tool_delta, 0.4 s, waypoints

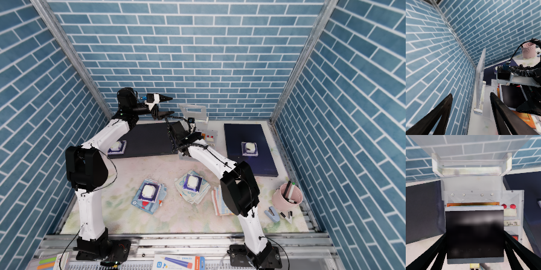R -52 640 504, 11 68 72, 99 -2 -14, 87. L -148 473 575, 98 1 19, 16 48 -86, 66. Camera 800, 1 77 64, 100 -1 0

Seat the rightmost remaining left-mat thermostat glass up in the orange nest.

R496499510503502502459 L502499499500500500501
